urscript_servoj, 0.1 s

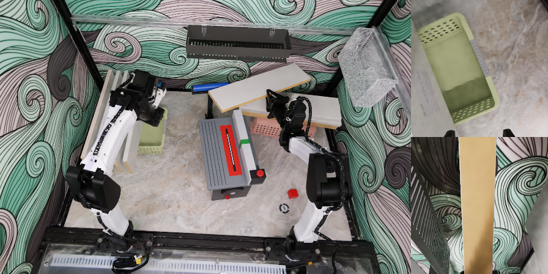R joints 5 110 65 39 -15 92, 554 -215 236, 94 34 -8, -9 2 -100, 15. L joints -11 100 105 -70 -1 10, 399 222 255, 42 -7 -90, -36 -93 -10, 34. Camera -122 28 1000, 51 0 -86, 4 -100 2
servoj([0.0808, 1.9167, 1.1392, 0.6798, -0.2699, 1.6018]) # right
rq_move(214) # right
servoj([-0.1936, 1.7395, 1.8242, -1.2164, -0.0181, 0.1803]) # left
rq_move(164) # left

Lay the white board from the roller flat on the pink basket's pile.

servoj([0.0341, 1.8290, 1.0163, 0.8940, -0.1443, 1.6040]) # right
rq_move(255) # right
servoj([-0.1084, 1.7842, 1.8527, -1.1898, 0.0025, 0.1110]) # left
rq_move(167) # left
